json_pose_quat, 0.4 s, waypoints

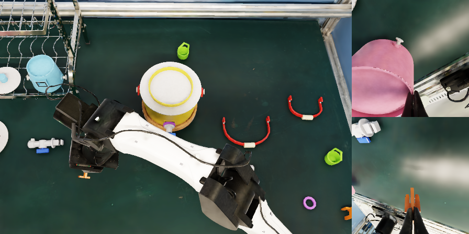R 232 169 93, -14 37 -92, -3 -93 -37, 4. L 134 437 117, -3 -3 -100, -58 -81 4, 3. Camera -4 4 866, 43 -6 -90, -3 -100 5
{"right": {"position": [0.232, 0.169, 0.093], "rotation": [0.187, -0.980, 0.002, 0.070], "gripper": 0.004}, "left": {"position": [0.134, 0.437, 0.117], "rotation": [0.018, 0.951, -0.308, -0.008], "gripper": 0.003}}

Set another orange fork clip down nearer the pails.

{"right": {"position": [0.189, 0.143, 0.069], "rotation": [0.060, -0.968, 0.148, 0.192], "gripper": 0.000}, "left": {"gripper": 0.000}}
